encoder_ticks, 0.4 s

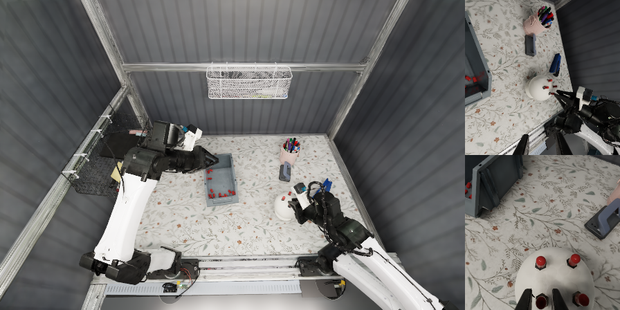R joints 28 31 29 -33 -1 -3, 206 -185 161, 70 41 -59, 53 -85 4, 17. L joints -18 75 103 -73 35 -29, 249 126 386, 37 -72 -58, -22 -68 70, 26. Camera -139 62 887, 64 0 -77, -2 -100 -1
2370,2398,2378,1669,2040,2009,17,1842,2906,3221,1220,2442,1713,26

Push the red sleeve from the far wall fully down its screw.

2368,2394,2378,1671,2038,2010,12,1842,2906,3221,1220,2442,1713,25
